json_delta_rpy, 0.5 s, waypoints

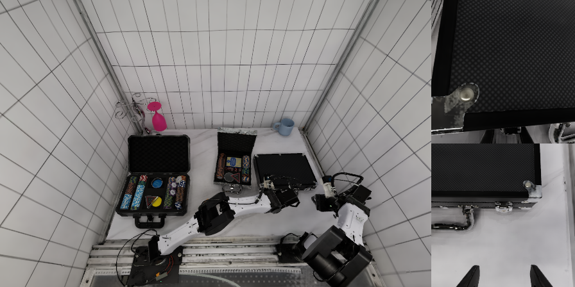R 204 -427 86, 57 2 -82, 3 -100 -1, 49. L 265 -219 23, 64 -18 -74, -1 -97 23, 19. Camera -117 56 888, 64 0 -77, -2 -100 -1

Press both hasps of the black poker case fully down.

{"right": {"position": {"x": -0.1, "y": 0.0, "z": -0.2}, "rotation": {"roll": 0.0, "pitch": 0.0, "yaw": -0.1}}, "left": {"position": {"x": -25.3, "y": 1.0, "z": 22.8}, "rotation": {"roll": -0.1, "pitch": -0.8, "yaw": 0.6}, "grip": 0.23}}
